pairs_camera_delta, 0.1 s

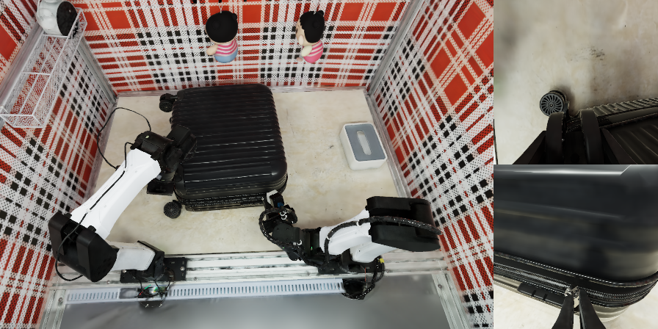R 63 116 885, -40 -64 66, 91 -36 20, 8. L -258 57 829, -35 33 87, -1 -94 35, 46. Camera 930, -1 -50 -86

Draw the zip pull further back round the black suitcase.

R: position x=+25 y=+1 z=+8 rotation rx=-1.1 ry=+6.0 rz=-2.5 grip=-8 | L: rotation rx=+0.0 ry=+0.0 rz=+0.1 grip=-45
